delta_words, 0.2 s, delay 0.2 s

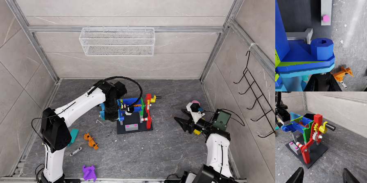R 213 656 400, -71 25 66, 68 0 73, 60. L -136 729 424, -2 100 -1, 12 -1 -99, 21. Camera 873, 0 76 65, 100 0 0

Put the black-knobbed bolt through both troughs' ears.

R right 0 tipaway 0 open 1 L right 17 down 1 away 1 tipaway 1 close 21
